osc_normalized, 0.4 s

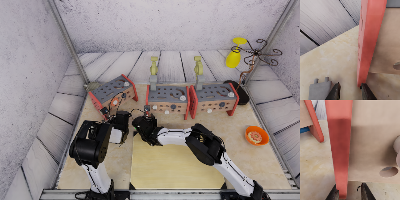R 430 128 49, 93 -1 -36, -1 -100 1, 30. L 388 374 65, 62 69 -37, 74 -68 -2, 28. Camera -125 94 848, 65 2 -76, 1 -100 -2

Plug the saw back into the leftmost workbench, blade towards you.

[-0.079, -0.210, 0.317, -0.184, 0.338, 0.540, 0.36, 0.062, -0.049, 0.000, -0.027, -0.020, -0.118, 0.41]
